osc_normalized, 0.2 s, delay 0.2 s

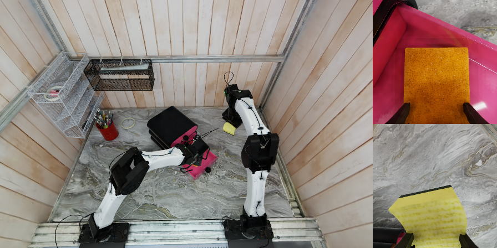R 461 -298 171, 22 -17 -96, -73 -68 -5, 47. L 348 -92 28, 49 -16 -86, -34 -94 -1, 56. Camera -123 -49 880, 64 0 -77, -2 -100 -1

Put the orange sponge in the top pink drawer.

[-0.044, 0.070, -0.012, 0.017, 0.004, -0.026, 0.05, -0.027, 0.001, 0.114, -0.002, -0.002, -0.112, -0.11]
